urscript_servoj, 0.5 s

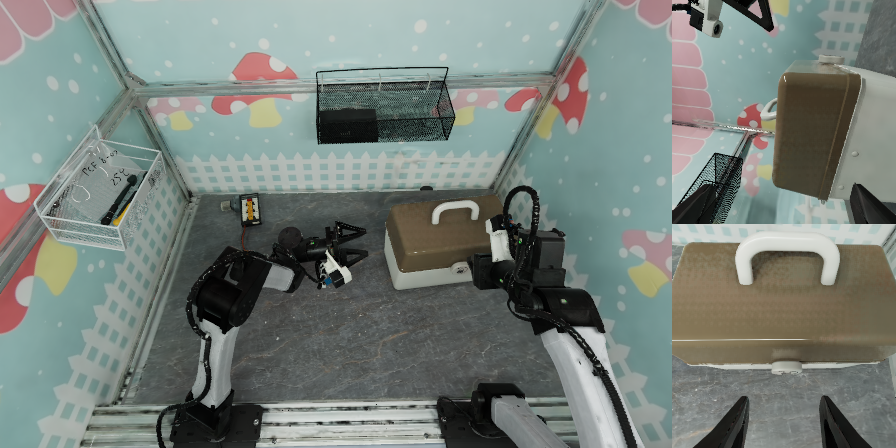R joints -1 51 58 -48 -5 -4, 275 -299 266, 75 6 -65, 7 -100 0, 45. L joints -27 124 61 76 59 74, 376 -41 193, 7 -99 12, -7 -12 -99, 91. Camera -108 29 884, 62 0 -78, -1 -100 -1
servoj([-0.0117, 0.8928, 1.0147, -0.8325, -0.0841, -0.0683]) # right
rq_move(130) # right
servoj([-0.4694, 2.1556, 1.0677, 1.3323, 1.0307, 1.2894]) # left
rq_move(0) # left

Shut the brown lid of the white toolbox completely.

rq_move(128) # right
servoj([-0.4701, 2.1555, 1.0678, 1.3117, 1.0309, 1.2916]) # left
